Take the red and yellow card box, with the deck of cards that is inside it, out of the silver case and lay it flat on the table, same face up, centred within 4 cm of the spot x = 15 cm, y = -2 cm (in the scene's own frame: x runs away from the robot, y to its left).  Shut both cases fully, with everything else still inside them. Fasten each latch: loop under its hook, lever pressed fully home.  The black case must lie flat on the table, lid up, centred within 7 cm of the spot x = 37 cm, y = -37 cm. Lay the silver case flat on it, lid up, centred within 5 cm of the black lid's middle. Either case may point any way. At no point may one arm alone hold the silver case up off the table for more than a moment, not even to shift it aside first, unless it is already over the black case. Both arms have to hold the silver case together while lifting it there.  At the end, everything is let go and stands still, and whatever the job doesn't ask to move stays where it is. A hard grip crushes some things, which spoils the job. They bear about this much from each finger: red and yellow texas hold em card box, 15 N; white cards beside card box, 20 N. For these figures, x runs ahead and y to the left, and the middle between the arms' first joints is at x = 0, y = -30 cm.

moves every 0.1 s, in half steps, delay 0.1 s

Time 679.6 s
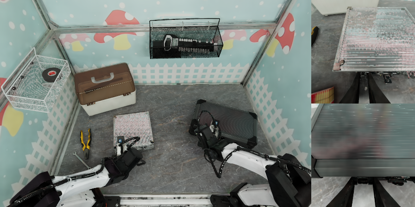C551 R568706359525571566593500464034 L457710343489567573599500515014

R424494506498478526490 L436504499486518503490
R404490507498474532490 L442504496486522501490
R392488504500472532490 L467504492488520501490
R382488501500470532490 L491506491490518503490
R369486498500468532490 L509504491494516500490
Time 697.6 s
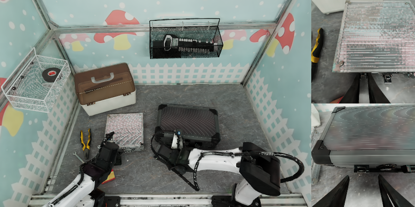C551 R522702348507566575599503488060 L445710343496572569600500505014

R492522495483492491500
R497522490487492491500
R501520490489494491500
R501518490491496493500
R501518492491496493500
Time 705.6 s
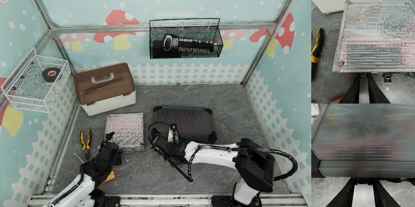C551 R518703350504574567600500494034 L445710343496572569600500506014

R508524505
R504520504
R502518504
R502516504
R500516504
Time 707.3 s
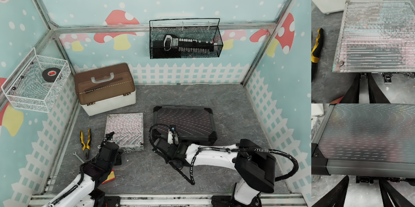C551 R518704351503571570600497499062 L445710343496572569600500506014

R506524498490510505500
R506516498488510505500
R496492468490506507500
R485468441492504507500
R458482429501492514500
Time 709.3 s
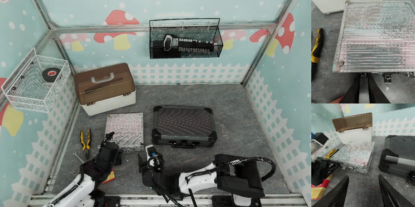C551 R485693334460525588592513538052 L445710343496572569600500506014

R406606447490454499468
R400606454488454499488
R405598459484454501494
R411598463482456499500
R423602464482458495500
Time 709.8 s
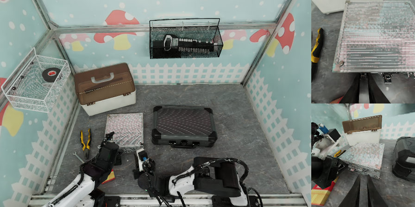C551 R473697334453517587588512546011 L445710343496572569600500506014

R437602461479460492500
R447604468479462492500
R454604473477464490500
R456606477477464488500
R458608475475464488500
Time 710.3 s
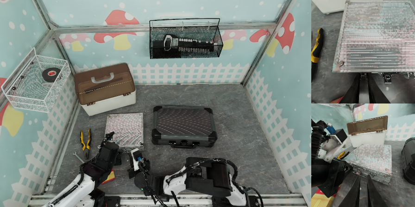C551 R467697335450513586587513548011 L445710343496572569600500506014

R458608473475464488500
R456612471475464488500
R458612469475464486500
R461612465475464486500
R467612460475464486500
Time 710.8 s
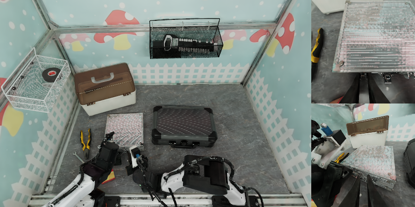C551 R465697338450513586586514548011 L445710343496572569600500506014

R469612458475464486500
R469614458475464486500
R469614458475464486500
R471604460477466488500
R475580464477470492500
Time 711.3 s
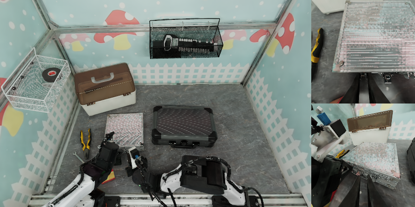C551 R464703338448517584585511551011 L445710343496572569600500506014

R477550468482474497500
R478528474486478501500
R478516478490482503500
R483512481492484503500
R487508487496488500500
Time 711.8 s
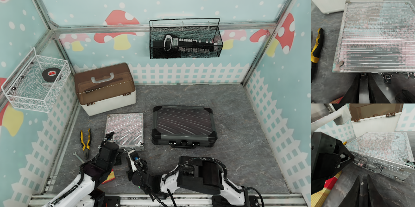C551 R463710335442524578581514556011 L445710343496572569600500506014

R491504491498492500500
R494498496
R498498498
hold
hold
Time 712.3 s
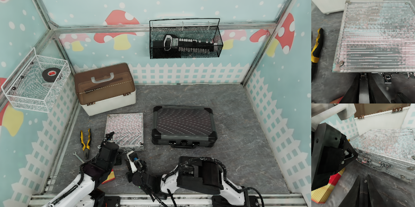C551 R462711333438526574579515560011 L445710343496572569600500506014

R500496502
R500496502
R500496502
R500496502
R500496502
R500496502
R500496502
hold
R495498508502496500500
R491498515502492500500
R487500517502490500500
R483502517500488500500
R479500514500486500500
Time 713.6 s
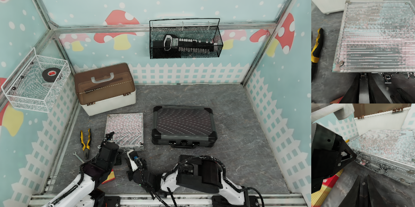C551 R462712335438526574578514561011 L445710343496572569600500506014

R475496510500484502500
R473492510500484504500
R478490506500486504500
R482490503500490504500
R484490499500492504500
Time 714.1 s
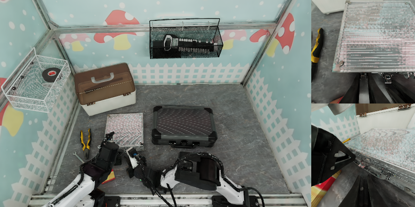C551 R460713338434527570575513565011 L445710343496572569600500506014

R486490497500494504500
R486490499
R488490501
R490492501
R494496500
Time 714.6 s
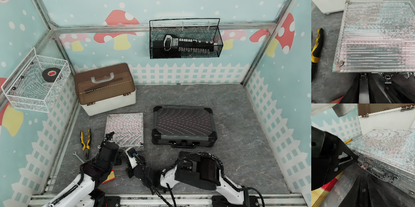C551 R459712338432526569573514567011 L445710343496572569600500506014

hold
hold
hold
hold
R499498514500504500500
R500500528500506502500
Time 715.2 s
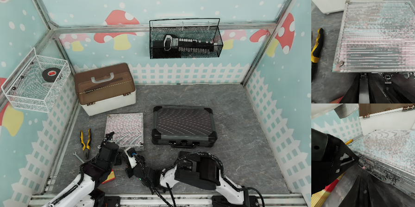C551 R458712338431525568572515568011 L445710343496572569600500506014

R501500536500508502500
R503504536500508500500
R502504528
R500500524500506502500
R502498520
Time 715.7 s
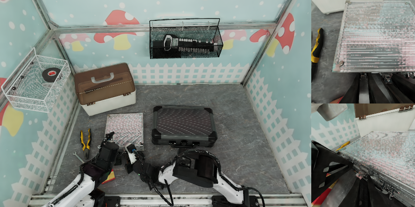C551 R457712343433524570574516565011 L445710343496572569600500506014

R506496520502506502500
R508490519502506502490
R508484521502506502490
R506482520502506504500
R505480516502506504500
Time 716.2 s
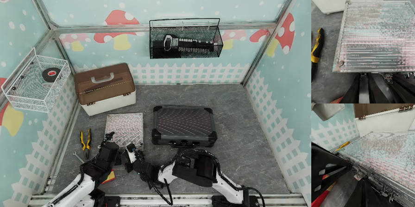C551 R457712344433524570574516565000 L445710343496572569600500506014

R505480510500504504510
R502482504500504504510
R504482498500502502508
R508486497
R508486493
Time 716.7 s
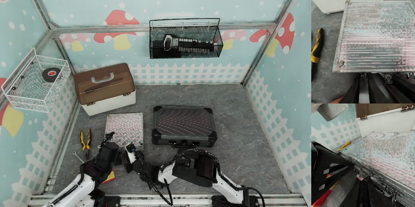C551 R456712343432524569573516567010 L445710343496572569600500506014

R507488487502502500500
R509488491
R510488493
R510488493
R510488493
R508486493
R502482494
R498480494
R498488498
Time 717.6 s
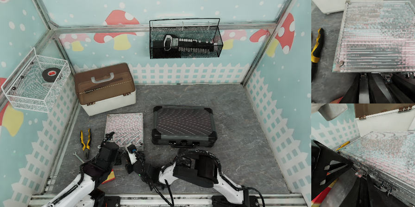C551 R458712343433524570574515565010 L445710343496572569600500506014

R498496500
hold
hold
R500498502498500500491
R498496502500500500491
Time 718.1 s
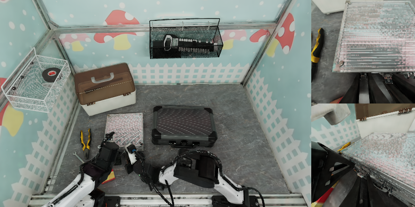C551 R458711342433523570574515566010 L445710343496572569600500506014

R500486500500500502500
R500478500500500504500
R498474502
R498472502500502506500
R496476502501500508500
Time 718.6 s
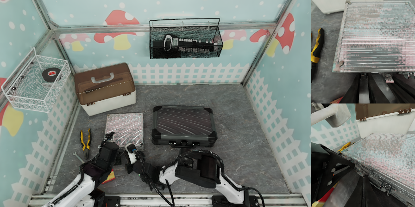C551 R458709342433524570574515566000 L445710343496572569600500506014

R496478502501500508500
R496482502501500508500
R496484502501500508500
R496484502501500508500
R496484502501500508500
R496484502501500508500
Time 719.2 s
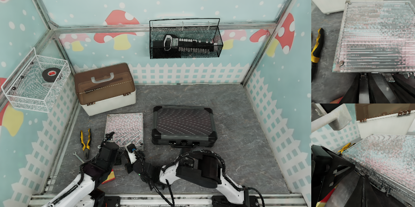C551 R458708342433524570574515566000 L445710343496572569600500506014

R496486502500500506500
R498488502
R498494502
hold
R500512500
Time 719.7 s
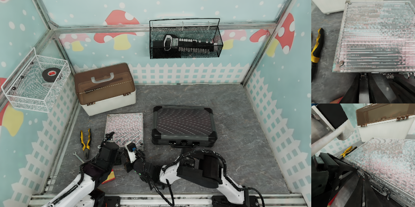C551 R457705342432519570573518566000 L445710343496572569600500506014

R502518498
R502518498
R502518500
R502516500
R500516500
R500512498
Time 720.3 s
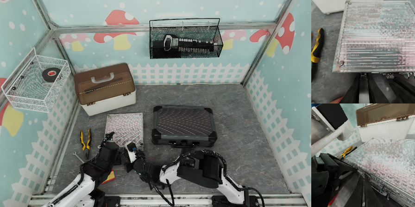C551 R457705342432520570573518566000 L445710343496572569600500506014

R500510500
R500506500
R498506500
R498506498
R500504500
R500504500
R500504500
R499504512500504500500
R498504524500506502500
R498504530502506502500
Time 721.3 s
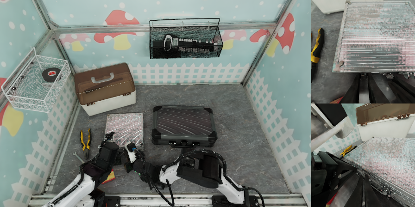C551 R457706342432521570573517566000 L445710343496572569600500506014

R503504534502508502500
R506502528502506500500
R508498523502506502500
R514496497502502500500
R518494471500498496500
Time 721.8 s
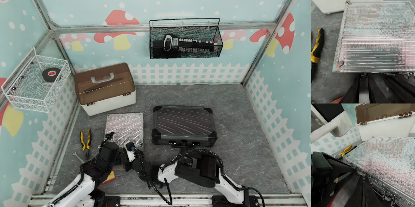C551 R456707343432521570573518566000 L445710343496572569600500506014

R548488470502502496540
R572472474502506498540
R561454483504506506540
R563438509505514510540
R568438527505518512540
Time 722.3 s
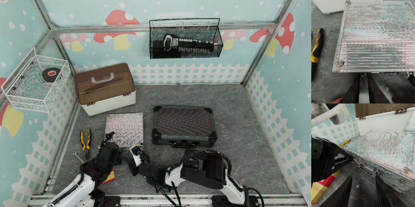C551 R464709338432527568573514567057 L445710343496572569600500506014

R573442540507524510525
R572444545507524510509
R565450541507522508500
R568452547507524508500
R564452549507524508500
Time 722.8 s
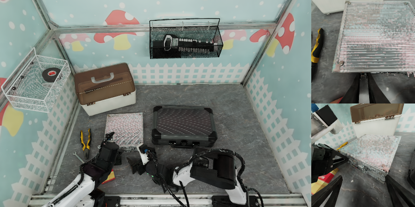C551 R473705340435526571576515564091 L445710344496572570600500506014

R560456546507524508500
R538464521506514506500
R525472508532498469500
R516476503557486431500
R514476501579476402500 L500494504
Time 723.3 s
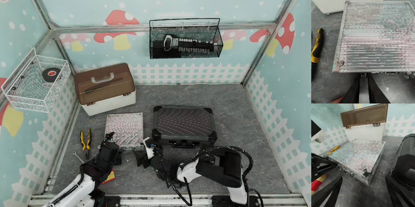C551 R480701346442524578581506558091 L445710344496572570600500506014

R512474501590472387500 L499488508
R512474503570480414500 L501488508
R512476501562482425500 L503482512
R512476501559484431500 L505476514502500498490
R512476501561482427500 L505472516
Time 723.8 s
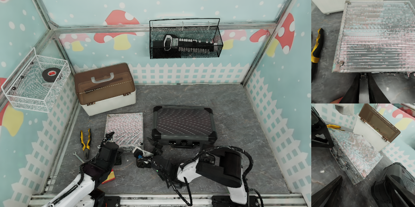C551 R481701346442524578556442560091 L444710344496572569600500506014

R512476501552486440500 L505472516504500496490
R510476501562482425500 L505474516506500498490
R510476501575478408500 L505476516506500498490
R510476501561482427500 L507476515506500498490
R510476501541490455500 L507476515506500498490
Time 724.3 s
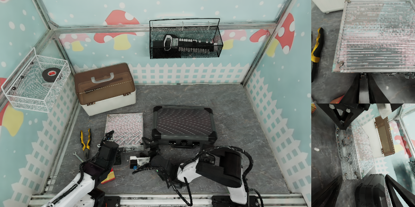C551 R481701346442524578512408538091 L444709343496573568600500506014

R510476501522496478500 L505476516506500498490
R510476501513500491500 L505476516508500497490
R510476501510500497500 L505480516508500497490
R510476501508502499500 L507482513508500497490
R510478501 L507482513508500497490
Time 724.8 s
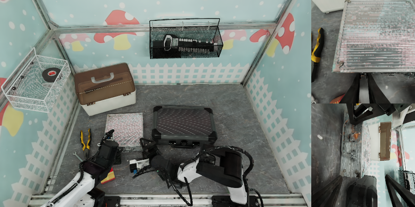C551 R481701346442524578496404527091 L444709343496574567600500505014

R506484502 L507482513508500495490
R504492502 L503488512508500497490
L503488510508500497490
L505488510508500497490
L503488510506500498490
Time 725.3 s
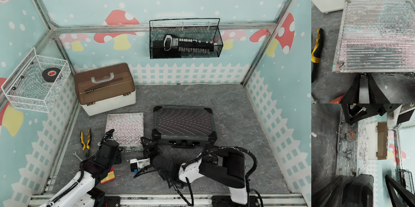C551 R482698346443522579497403525091 L445708344497575567600500505014

L503490510506500498490
L503490510506500498490
L503490510506500498490
L503490508506498498490
L503490508506498498490
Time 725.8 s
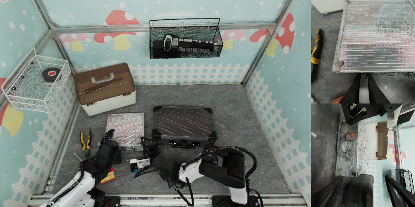C551 R482698346443522579497403524091 L445708344497574567600500504014

L501490508506498498490
L501490508506496498490
L501490508506498498490
L501492508506498498490
L501492508506496498490
L501492508506498498490
L501492508506498498490
R502504502498502500500 L499472512494496496490
R504506502496504500500 L501452518484498497490
R504506502 L502436524474498498490
R504506502 L502432524472498498490
R504506502 L501446516474498498490
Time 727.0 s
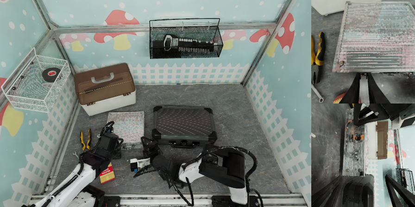C551 R482698347443522579499403525091 L445702347497580561600501504014

R504506502 L500462506476500498490
R500506504 L500482498482500497490
R498504504 L500492494488500497490
R491504513 L499496490492500499490
R484504521 L499496490494500498490
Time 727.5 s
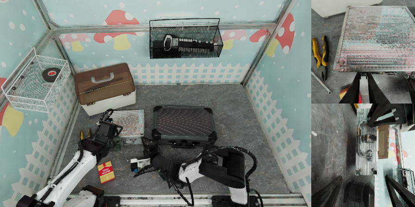C551 R483699347444523580498404526091 L445696350497584553600500505014

R473508536 L499498490494500498490
R465514543 L499498490494500498490
R465524541 L499498492494500498490
R474524524500496496500 L499498492
R475522518500494496500 L500502494
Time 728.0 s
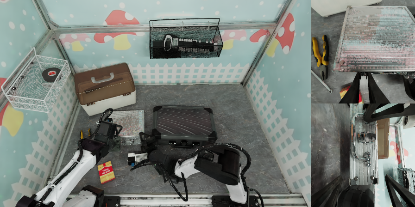C551 R480698353446521581501403526091 L445696349498585552600500505014

R475520516500494496500 L500504496
R475518520500494496500 L500504496
R477518520502496494500 L500504496
R477520518502496494500 L500504496
R477522516502496494500 L500504496
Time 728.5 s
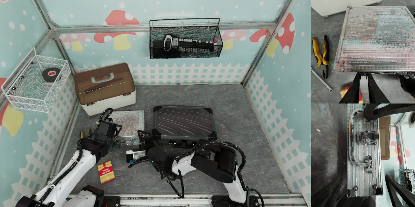C551 R477699357445521581501404526091 L445695349498585552600500505014

R479522518500494494500 L500504496
R483520513500496494500 L500504496
R487518509502496494500 L500504496
R488518505502496494500 L500504496
R488520503502496494460 L500504496
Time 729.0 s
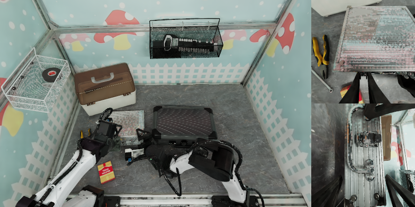C551 R475700359445521581501404526091 L445695349498585552600500505014

R488518503502496494460 L500504496
R488518503502494494460 L500504498
R492522501499496492460 L502504498
R494522500499496492460 L502504498
R496522500497496492460 L504504498
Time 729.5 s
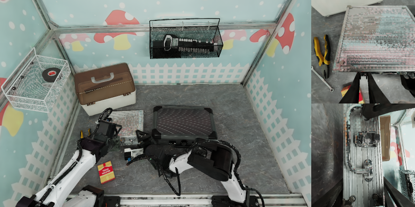C551 R474699359445520581502403525065 L445695349497585552600501506014

R498520498497496492490 L504504498
R498520498497498492490 L504504498
R500520498497498492490 L502504498
R500520498497498492490 L502502498
R500520498497498492490 L504502498
R500520498497498492490 L504502498
R500520498497498492490 L504502498
R500520498497498492490 L504502498
R498494498498498494490 L502484498
R496468498500500498490 L502464498
R496442500500500500490 L500446498
R496420500500500502490 L502430500
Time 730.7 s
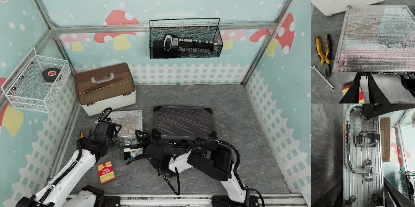C551 R473699359443521580502404527065 L444694348495586550600501508014

R498402504504502504490 L504420506504506498490
R500390506508506505490 L507416510506506498490
R501384508511506509490 L507416510506508498490
R501378508511506511490 L507416512508508497490
R501358508511506511490 L509398509508508497490
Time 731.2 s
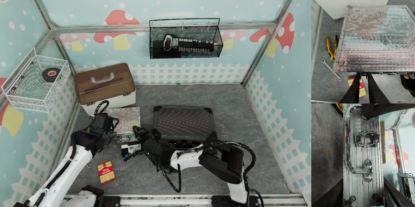C551 R472688359442522578502404529065 L442683347494587548599502510014

R502340506511506509490 L509380509508508497490
R533338506511506509490 L539378509508510497490
R565348507513506509490 L569388511506510496490
R589388505511506509490 L595430511506510496490
R597422505511504511490 L603464508504510496490
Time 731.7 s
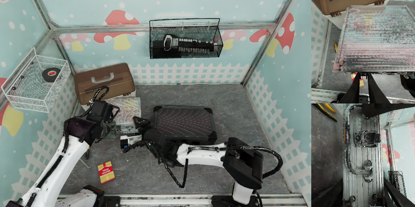C551 R476669360444522580502404528065 L447664349493586550600503509014

R592448501511502511490 L598488502502508496490
R588452501511500513490 L596492503502506498490
R588446501513500515490 L597486505504506500490
R589438503517502515490 L597482507506508500490
R589436503517502515490 L597480509508508499490
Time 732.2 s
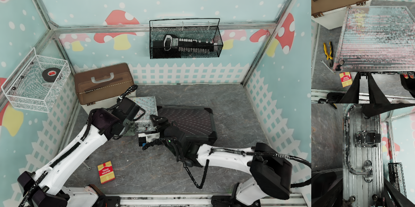C551 R495669361445525580501405530065 L466664350495587548600501508014

R589434505519502515490 L597480509508508499490
R589436505519502515490 L597480509508508499490
R589436503521502514490 L597482509508508499490
R589434503521500514490 L597482507508508501490
R589434503521500514490 L595482507508508501490
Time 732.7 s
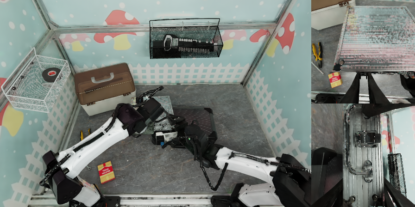C551 R514669362447525581501405531065 L484664352496588548600501506014

R589432503523500514490 L597482505508508501490
R586432501523500514490 L595482505510508501490
R584432500525500516490 L592482503508508501490
R582432500525500514490 L592482503508508503490
R582432500525500514490 L590482501508508503490
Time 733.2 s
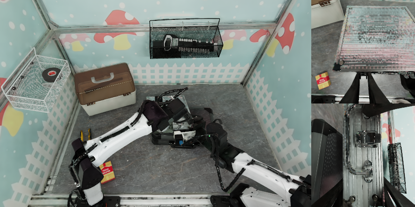C551 R533669363448526582501405531065 L503665354498588548600500504014

R580432500527498512490 L590482501510506503490
R566456497523498510490 L574496498510506503490
R552482496517498511490 L560508497510506503490
R538500493513496509490 L546514496508504503490
R522506496515498509490 L530518500510506503490
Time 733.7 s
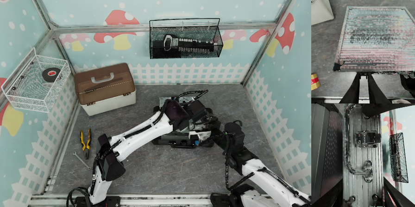C551 R549672364449526582501405532065 L519667355499588548600500503014

R512520495511500507490 L518530501508506503490
R502514494509500507490 L508526499506506504490
R500506494506500506490 L504516500504504504490
R497500492502498506490 L502510498
R497498490502498506490 L502508498
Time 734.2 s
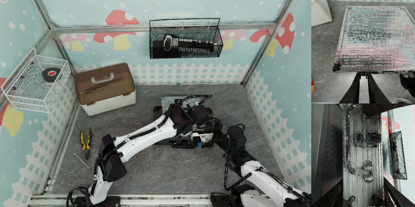C551 R551675364449522583503404527065 L521670355498585552600500503014

R497498490502498506528 L502508498
R497498490502498506528 L502508498
R497498492502498506524 L502508498
R500486496504500506500 L500506496
R500482500506502504500 L498504498
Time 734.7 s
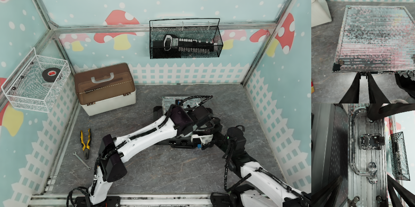C551 R551677363448523582503404529091 L522671355499585553600500502014

R502484502506502502500 L496502496
R518488477 L494500494
R534488453 L494500494
R534492449 L494500496
R538504447492500497500 L494500496
